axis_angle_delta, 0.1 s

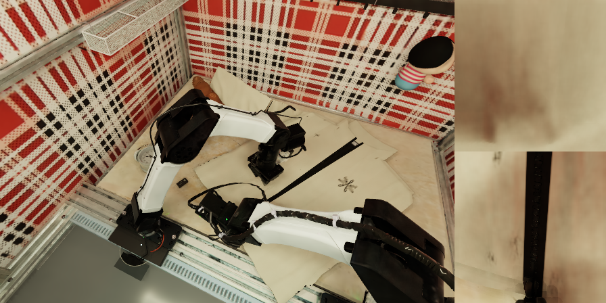R 99 75 34, 31 20 -93, -50 -80 -34, 9. L 284 40 38, -2 0 -100, -50 -87 0, 40. Camera -116 -7 700, 55 24 -80, 40 -92 0

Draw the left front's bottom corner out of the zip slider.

right gripper: 0.0
left position: 0.0 0.0 0.7; rotation: -0.05 -0.08 -1.00 1.4; gripper: 4.0
